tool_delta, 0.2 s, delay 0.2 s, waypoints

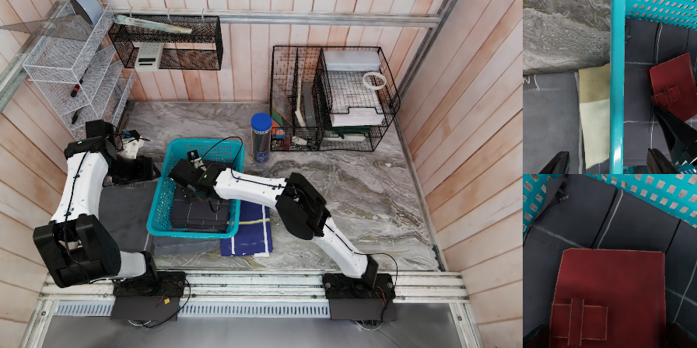R -182 840 482, -20 82 53, 93 -2 37, 86. L -332 747 464, 26 90 34, 96 -28 -1, 55. Camera 909, 1 85 53, 100 -1 0

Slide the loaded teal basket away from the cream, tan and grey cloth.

R548514399507500509494 L481509558501503499492
